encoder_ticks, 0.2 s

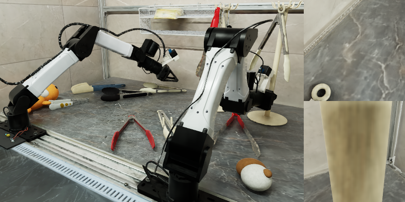R joints -3 130 63 61 24 2, 562 -405 90, 88 -46 -9, -46 -89 1, 17. L joints -18 145 121 -11 27 24, 612 22 89, 55 -67 -51, -80 -59 -8, 32. Camera -374 -458 372, 80 49 -34, 53 -85 0
2016,3528,2767,2745,2322,2068,17,1841,3699,3426,1917,2358,2317,32

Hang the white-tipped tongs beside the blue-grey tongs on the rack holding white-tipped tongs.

2016,3528,2767,2745,2322,2068,0,1858,3755,3539,1753,2317,2369,34
